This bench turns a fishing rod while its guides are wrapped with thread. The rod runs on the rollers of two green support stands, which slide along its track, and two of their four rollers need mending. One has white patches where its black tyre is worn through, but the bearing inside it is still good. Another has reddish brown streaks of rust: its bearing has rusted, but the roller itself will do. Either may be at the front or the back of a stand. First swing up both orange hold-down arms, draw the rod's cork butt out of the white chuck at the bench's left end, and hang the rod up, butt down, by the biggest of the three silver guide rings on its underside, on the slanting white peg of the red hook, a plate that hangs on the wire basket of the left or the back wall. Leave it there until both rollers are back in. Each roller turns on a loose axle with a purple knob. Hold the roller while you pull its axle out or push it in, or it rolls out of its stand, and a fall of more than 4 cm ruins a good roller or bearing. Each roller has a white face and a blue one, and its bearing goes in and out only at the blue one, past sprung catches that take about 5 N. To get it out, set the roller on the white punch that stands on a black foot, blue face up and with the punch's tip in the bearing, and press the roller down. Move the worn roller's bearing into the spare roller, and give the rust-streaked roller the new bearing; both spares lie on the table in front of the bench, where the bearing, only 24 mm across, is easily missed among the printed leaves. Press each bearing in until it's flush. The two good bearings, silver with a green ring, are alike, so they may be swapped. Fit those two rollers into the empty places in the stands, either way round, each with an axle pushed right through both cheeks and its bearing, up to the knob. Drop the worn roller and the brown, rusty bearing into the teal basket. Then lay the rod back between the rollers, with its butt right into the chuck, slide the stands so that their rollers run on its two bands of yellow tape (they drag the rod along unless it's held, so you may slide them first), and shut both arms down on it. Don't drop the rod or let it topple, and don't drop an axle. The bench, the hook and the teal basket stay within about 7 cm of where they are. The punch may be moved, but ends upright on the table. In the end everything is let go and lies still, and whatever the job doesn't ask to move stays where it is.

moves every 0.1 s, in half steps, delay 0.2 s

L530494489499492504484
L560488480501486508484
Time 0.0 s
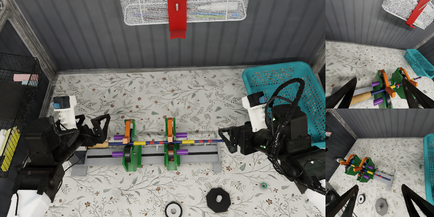C558 R540667336450559563587532538091 L442664348534539585592467478088

L579520458491476519471
L567552442485464527479
L534586434483454538480
L507614432482450548490
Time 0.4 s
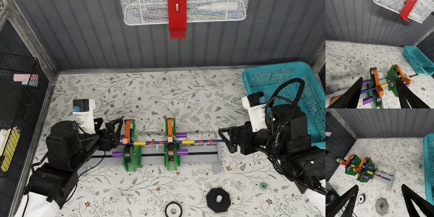C558 R540667336450559563587532538091 L458665341533543584594473478055

L476598445490454547495
L466572460497460543500
L459536480503468530500
L464514493504476517500
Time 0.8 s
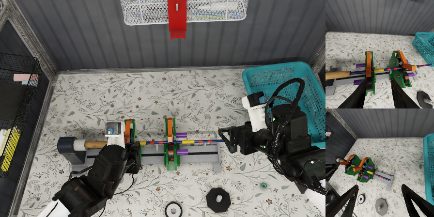C558 R540667336450559563587532538091 L465680330512554583599492491046

L470508498502482510500
L477508499501488508500
L484510497499492507500
L487510497499494507500
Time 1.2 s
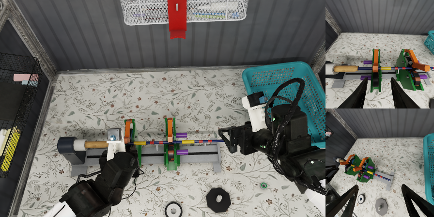C558 R540667336450559563587532538091 L462681330502552585600497499046

L490510496498496506500
L493508496
L497506497
hold
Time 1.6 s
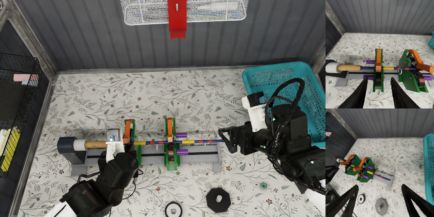C558 R540667336450559563587532538091 L460681330499553585600500502046

hold
hold
hold
hold
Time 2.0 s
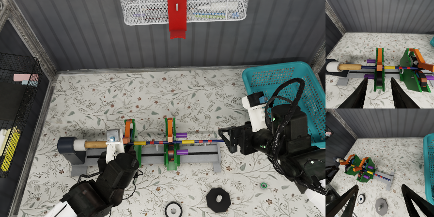C558 R540667336450559563587532538091 L460682329498553585600501502046

L498510511
L494522522499500502500
L496524529
L502518537
L510508538501504496500
L513504540504506495500
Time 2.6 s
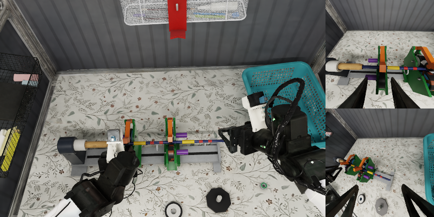C558 R540667336450559563587532538091 L458687333494555583600504504046

L513498540505506494500
L515488540508508491500
L515484532508508491495
L516484522507508492495
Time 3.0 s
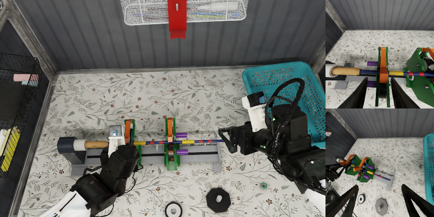C558 R540667336450559563587532538091 L458689337494555583600504505046

L514484515505506494495
L512486511504506495495
L512486511504504495495
L512486511504504495495
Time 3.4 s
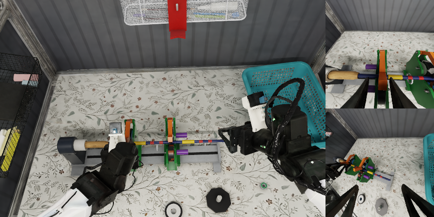C558 R540667336450559563587532538091 L458689338495555584600503504038

L509488511504504495495
L506486508504504495495
L505488507503502497495
L505490504503500497495
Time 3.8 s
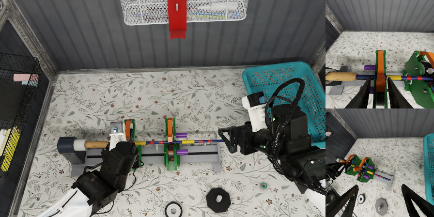C558 R540667336450559563587532538091 L459689339498554584600501502031

L502492501
L500496500
hold
hold
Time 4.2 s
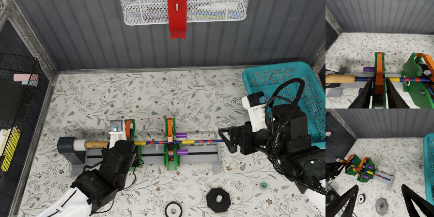C558 R540667336450559563587532538091 L460688340499553585600500502027

hold
L498500499500500500495
L498500499500500500495
L498500499500500500495
L498500499500500500495
L498500499500500500495
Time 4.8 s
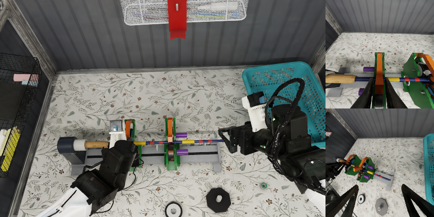C558 R540667336450559563587532538091 L460688340499553585600500502021

L498500499500500500495
L498500499500500500495
L498500499500500500495
L498500499500500500495
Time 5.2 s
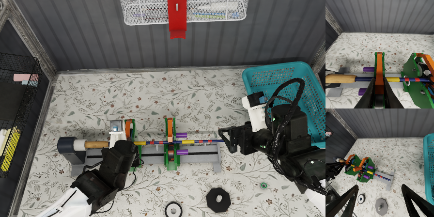C558 R540667336450560563587532538091 L460688340499553585600500501014

L498500499500500500495
L498500499500500500495
L498474517497500500508
L499446534
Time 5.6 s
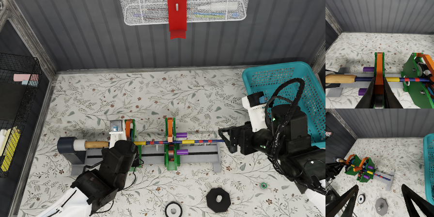C558 R540667336450560563587532538091 L460688340499553585600500501014

L498428560494500500500
L498416581496498502500
L499432595494498500500
L500450601492500501500
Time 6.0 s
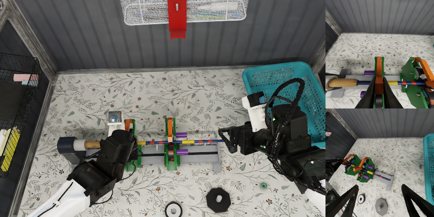C558 R540667336450560563587532538091 L460678348499557582600500501014

L499472605492500501500
L500488609492500501500
L499512608492500501500
L499528608492500501500
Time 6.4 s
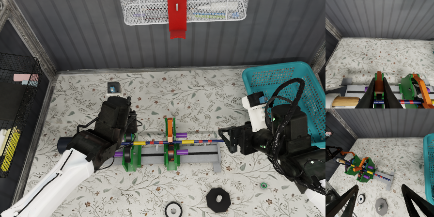C558 R540667336450560563587532538091 L459672361499561579600500502014

L500550601490500499500
L498566597490500499500
L500574579490500499500
L499576565490500499500
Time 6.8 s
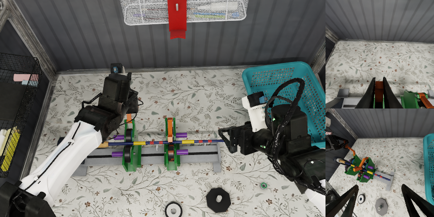C558 R540667336450560563587532538091 L459676377499564576600500501014

L500560540492500501500
L499544520494500500500
L499532510
L499530507
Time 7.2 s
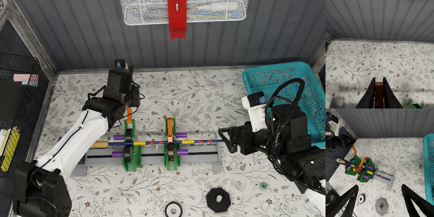C558 R540667336450560563587532538091 L459682383499566575600500501014

L499530507494500500522
L499530507494500500522
L499530507494500500513
L502530507
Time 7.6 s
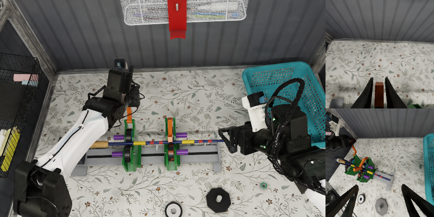C558 R540667336450560563587532538091 L459682383499566575600500501035

L502526507
L502518504
L506472490501500498500
L510430477504502498500
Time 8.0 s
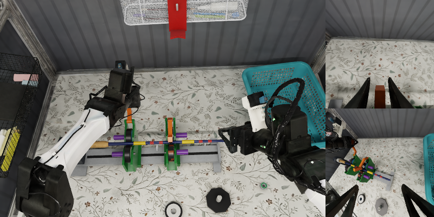C558 R540667336450560563587532538091 L459686384499569573600501501035

L506398460505506504500
L498370448505510510500
R477502493497512492495 L478372431499530531500
R455504487492522485495 L458392423491548556500
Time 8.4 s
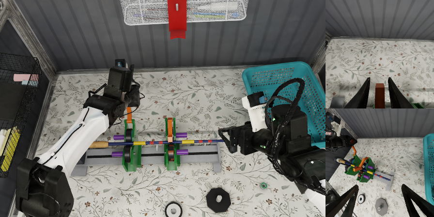C558 R540667336450560563587532538091 L459679382499568573600501500035

R428512485493534478495 L446444413478566577506
R426516497495546475495 L443486405465576589506
R421528505505554470495 L442536391448588593505
R416534511514558469495 L444562382435596592500
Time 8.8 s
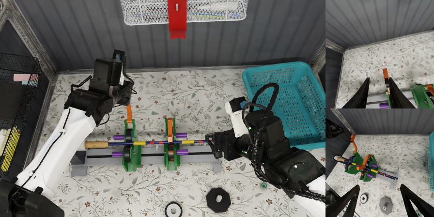C558 R525669332458566563591525534084 L454666374498571571593528475041

R414532513524556473495 L445582372424604585500
R417524513531552479495 L445596365414606577500
R431514512536546486495 L450602363411604563500
R433506510538538493495 L452612363404598552500
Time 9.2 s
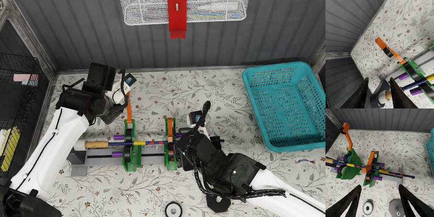C558 R506679329482569570598506519077 L446676360491588548555544429042

R450500509534532498495 L462594379415580537500
R464498508530526499495 L470566397429564526500
R484490510521520503495 L484532425454542513500
R498482511516516503495 L489514443469526508500
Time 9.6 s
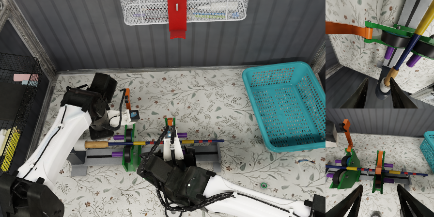C558 R495684328494560580600498509071 L440690347484597518513520403042

R501480511512512505495 L491508455478514504500
R501482508510508504495 L494506461482508503500
R499488507509506502495 L493506462483506501500
R500490506507506501495 L495506464483504501500
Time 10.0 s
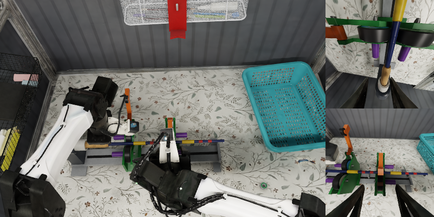C558 R495683329497556583600498505064 L440691344483598513503514401042

R499492504504504501495 L494504468486502501500
R499496502503502500495 L496500478490502502500
R499500502501502498495 L499498486
R498502499500500500495 L498498493
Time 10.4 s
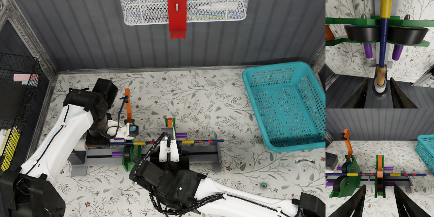C558 R495682330499554584600499502057 L439692340483598507502508400042

R498502499498500499495
R501500498498500499495
R501500498498500499495
hold
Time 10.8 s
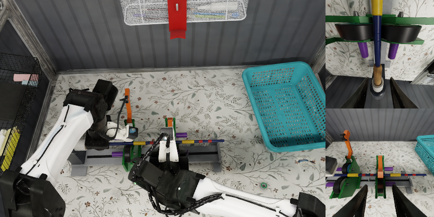C558 R494682330499553585600499502050 L439692339482598505501506400042

R501504498
hold
hold
hold
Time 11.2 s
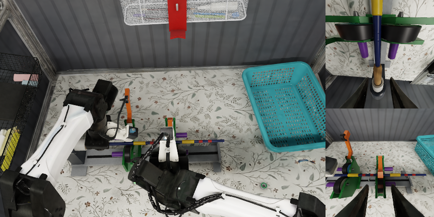C558 R495682330499554584600499502047 L439692339482598505501506400042

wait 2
R504510511
R509522524498500499500
R508528533
R507534538
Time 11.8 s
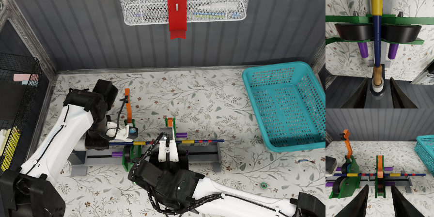C558 R495682331499553585600499501047 L439693339482598505501506400042

R506536539
R501532538
R498524536
R497518534499496502500
